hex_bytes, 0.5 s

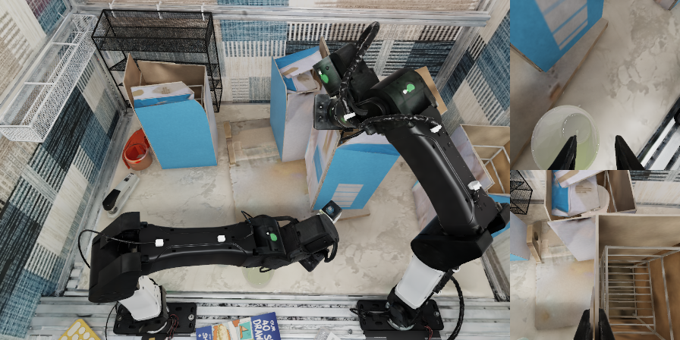R 152 491 481, -4 73 68, 100 3 3, 6. L 129 722 283, 46 79 40, 66 0 -75, 35. Camera 861, -2 83 56, 100 2 0

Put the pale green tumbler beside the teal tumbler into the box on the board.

7AA5197C48F8818701FFF8008008008008008009CE
